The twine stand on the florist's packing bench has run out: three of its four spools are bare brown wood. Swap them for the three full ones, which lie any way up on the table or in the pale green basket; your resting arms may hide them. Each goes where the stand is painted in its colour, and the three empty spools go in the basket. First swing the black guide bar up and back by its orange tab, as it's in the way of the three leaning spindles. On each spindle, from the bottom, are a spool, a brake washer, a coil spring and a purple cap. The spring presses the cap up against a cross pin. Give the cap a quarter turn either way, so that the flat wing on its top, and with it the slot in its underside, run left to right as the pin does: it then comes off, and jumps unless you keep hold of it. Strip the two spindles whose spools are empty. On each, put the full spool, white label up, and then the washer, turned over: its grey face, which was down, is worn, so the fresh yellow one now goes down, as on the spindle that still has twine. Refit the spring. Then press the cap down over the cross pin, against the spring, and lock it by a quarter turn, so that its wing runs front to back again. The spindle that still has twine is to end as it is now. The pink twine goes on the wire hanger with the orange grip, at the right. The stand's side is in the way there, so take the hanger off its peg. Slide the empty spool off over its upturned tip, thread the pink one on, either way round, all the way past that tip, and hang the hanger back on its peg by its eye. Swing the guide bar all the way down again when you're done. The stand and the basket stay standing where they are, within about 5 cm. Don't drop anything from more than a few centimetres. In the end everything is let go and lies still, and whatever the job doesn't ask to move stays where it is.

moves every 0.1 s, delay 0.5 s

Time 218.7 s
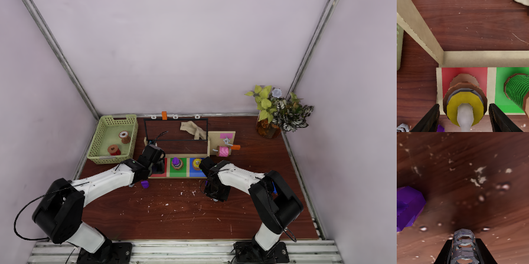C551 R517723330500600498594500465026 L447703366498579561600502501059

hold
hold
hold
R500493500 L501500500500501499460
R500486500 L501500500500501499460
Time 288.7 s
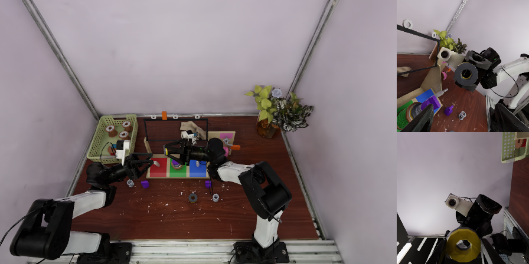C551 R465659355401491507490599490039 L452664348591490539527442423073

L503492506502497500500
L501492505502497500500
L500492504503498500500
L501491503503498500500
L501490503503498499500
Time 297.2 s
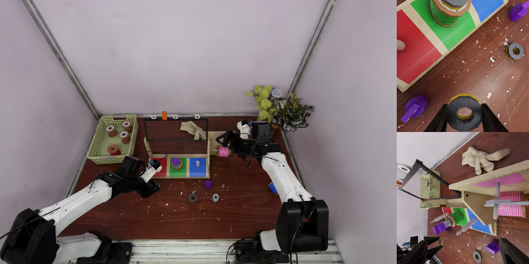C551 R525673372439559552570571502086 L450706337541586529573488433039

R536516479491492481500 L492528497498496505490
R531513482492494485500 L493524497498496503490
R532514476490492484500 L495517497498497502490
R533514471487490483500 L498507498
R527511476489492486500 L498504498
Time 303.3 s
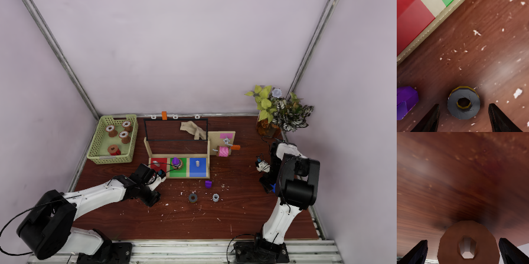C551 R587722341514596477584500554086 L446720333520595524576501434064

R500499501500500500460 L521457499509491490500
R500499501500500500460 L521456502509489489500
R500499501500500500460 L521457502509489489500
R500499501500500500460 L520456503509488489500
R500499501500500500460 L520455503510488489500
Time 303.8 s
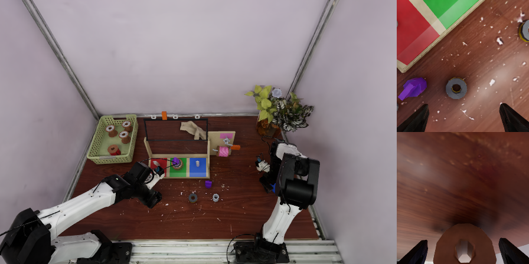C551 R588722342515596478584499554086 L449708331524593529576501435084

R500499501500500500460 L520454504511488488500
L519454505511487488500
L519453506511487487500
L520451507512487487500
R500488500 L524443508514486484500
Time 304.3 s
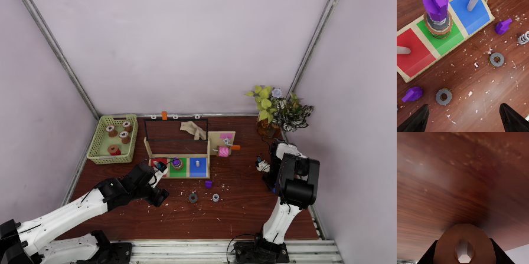C551 R588722342515596478584499554053 L460691329535583543580497440084

R500477499 L528437508516485482500
R496473495502503502490 L528438509516485483500
R492472490504506503490 L525443511515485484500
R489473487505508504490 L521449511513485485500
R485480486506511506490 L521459521512486486500
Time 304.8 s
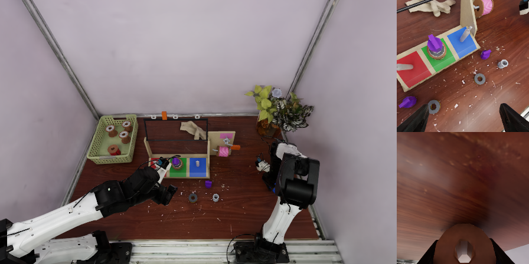C551 R588722342515596478584499554053 L469676328541572556585494447084

R481488484506514507490 L523467529511487487500
R470491487505517511490 L520481533508490490500
R462490492506520513490 L517490533506493493500
R456487500506523516490 L509490524505495494500
R451485502505524517490 L506487515504497495500
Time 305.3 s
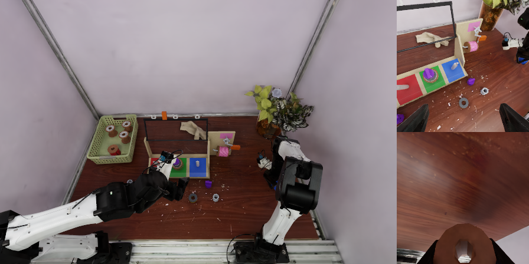C551 R587715342514597480585498552053 L481657328545554571588487454084

R449484505504524518490 L504485507504499495500
R450482507504524518490 L502487506503499496500
R454480510504523517490 L502488506503499497500
R458479511505522516490 L501489505502499498500
R459478512504521516490 L501491505502499498500
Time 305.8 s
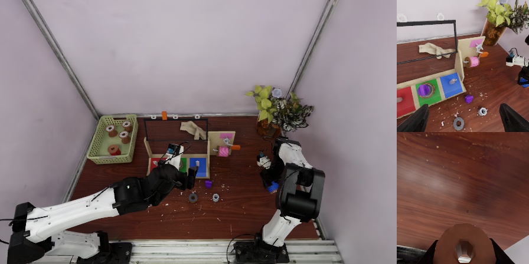C551 R578712340500599485594506535053 L488655337541547578591484461084

R458478512504521516490 L501494503
R454475513502521518490 L500499502
R451472513501522519490
R462475511502518515490
R462473509500518516490
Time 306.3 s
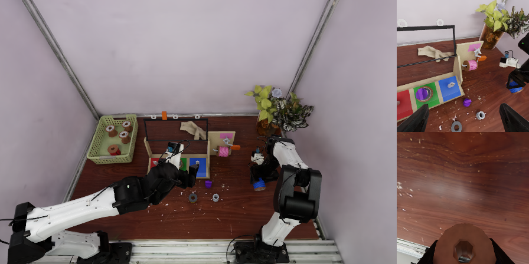C551 R562709342480597488597522512053 L488653338542544579590482461084

R459471509499519518490
R465474508500515515490
R461471506498515517490
R459467506497516518490
R465470506498513516490
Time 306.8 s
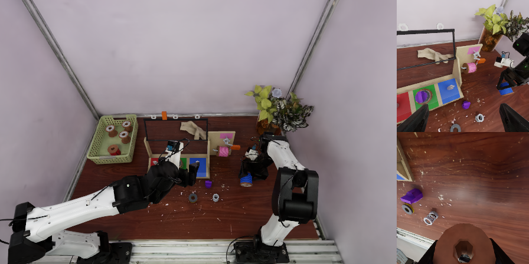C551 R548704345463592493593537491053 L489652338543543579590482461084

R463467504496513517490
R461464502494514519490
R466468501495511516490
R464465499493511518490
R462461498491511520490
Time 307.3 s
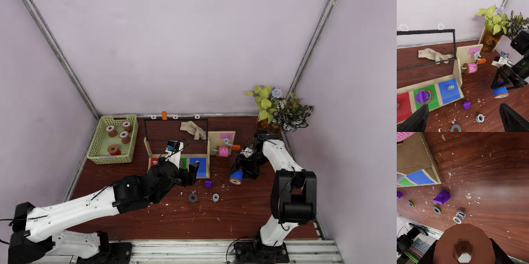C551 R536698347449586494583548473053 L488652338542543580591482462084

R468466497494509517490
R465463496492509518490
R463460495490509520490
R469465497493507517490
R467461499492508518490
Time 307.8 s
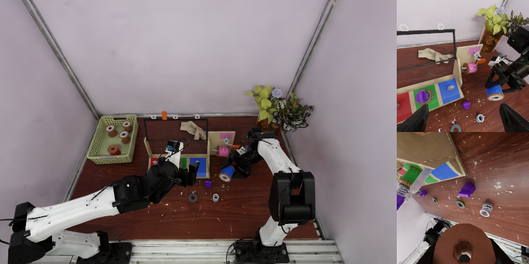C551 R525691347436576493571556457053 L488652338542543580591482462084

R465457500491509520490
R470461500494507517490
R467458501492506519490
R467458503491506519490
R470461503492505518490
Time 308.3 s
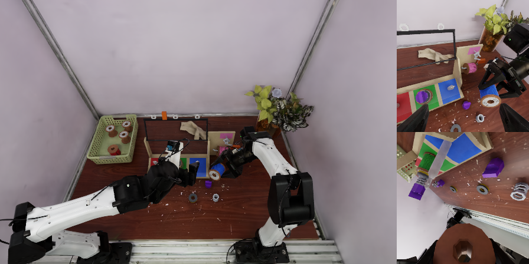C551 R514684345424565489558558442053 L488652338542543580591482462084

R473462506493503517490
R477463508494502515490
R479465509494501514490
R481471508494500513490
R484478507494500511490
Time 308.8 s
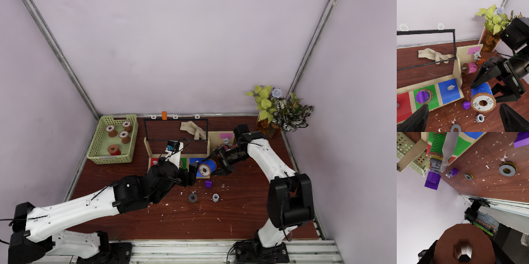C551 R504676345415552488544555429053 L488652338542543580591482462084

R488482504496499509490
R489481503498499509490
R489480503499498509490
R489480504498498509490
R488480504498498509490
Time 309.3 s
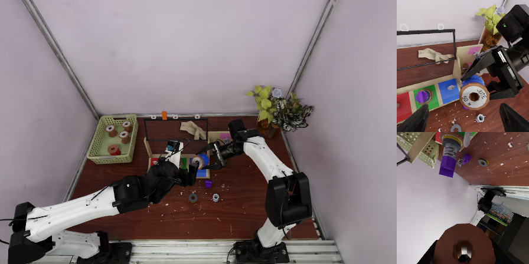C551 R497668348410541486535552422053 L488652338542543580591482462084

R489481503498498509490
R491483501499498508490
R493485501501498507490
R494486500502498507490
R495486499502498506490
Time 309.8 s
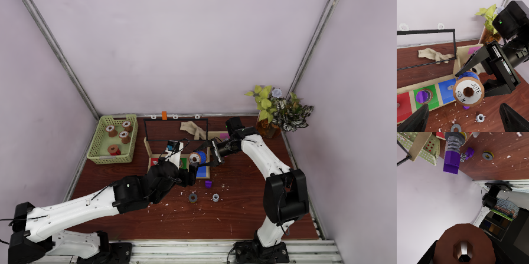C551 R494666350409537485533549419053 L488652338542543580591482462084

R495486499502498506490
R495487499502498506490
R496488499502498506490
R498491499502499504490
R499494499
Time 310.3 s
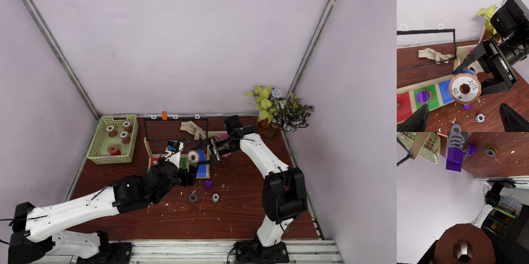C551 R493665351408535484532547418053 L488652338542543580591482462084

R500496499
R500498499
R500498498
R501499498
R501499498
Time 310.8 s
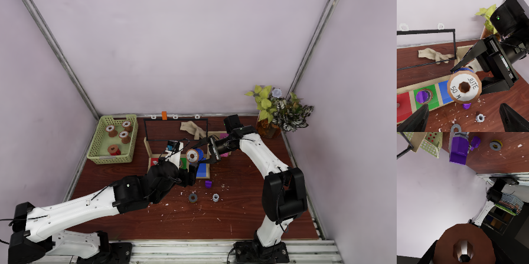C551 R492662350406531483531549419053 L488652338542543580591482462084

R501499498
hold
hold
R501502500
R500503500
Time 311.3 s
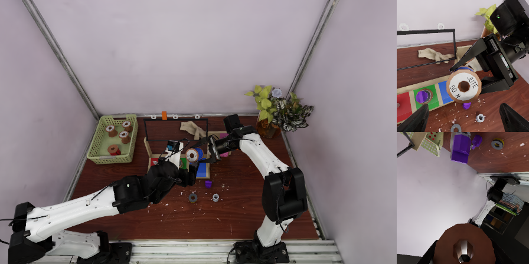C551 R492662351406530483531550419053 L488652338542543580591482462084

R500503500
R500503500 L504502505
R501503500 L507505511501500500500
R500503500 L511507516
R500503500 L513506516
R500502500 L513502510502503498500
L512498508502503497500
L512496507502503497500
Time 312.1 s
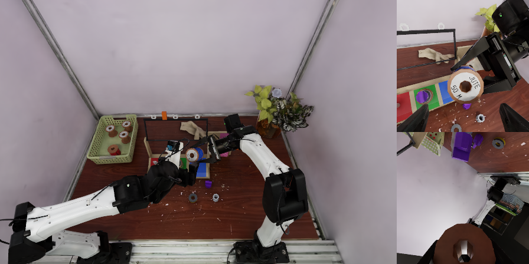C551 R492661350406530483531551419053 L488652339542544580591482462084

L511499508501503498500
L511500506501503498500
L510499506501503498500
L510498506502503498500
L510499507501503498500
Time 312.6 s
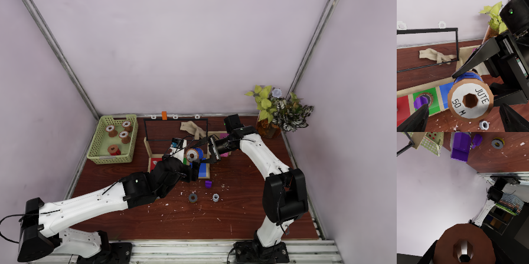C551 R492661350406530483531550419053 L490656344540544581592483464084

L510499505501503498500
L509497502501503498500
L508496500501503498500
L507495500502503498500
L507495500502503498500
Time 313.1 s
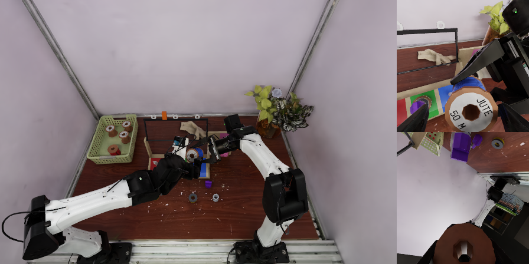C551 R492661350406530483531550419053 L492657347540544581592483464084

L506496500501503498500
L505498500
L503499500500501500460
L502500500500500500460
L501500500500500500460
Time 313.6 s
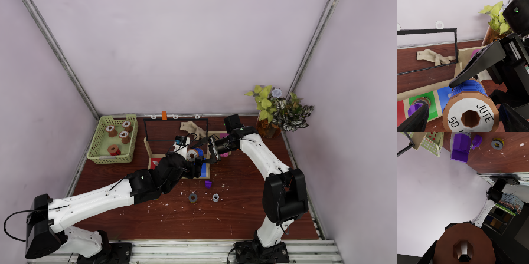C551 R492662350406531483531550419053 L493658348540543581591483463084

L500500500500500500460
L500500500500500500460
L500500500500500500460
hold
hold
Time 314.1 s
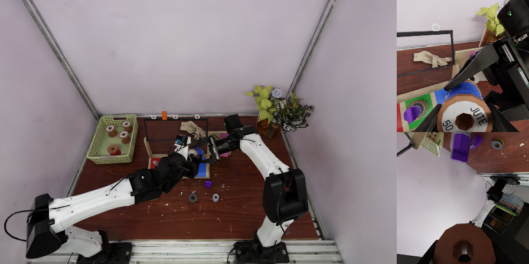C551 R492662350406531483531550419053 L494657348543542580590482461054

hold
hold
R500500500500500500522
R500500500500500500522
R500500500500500500520
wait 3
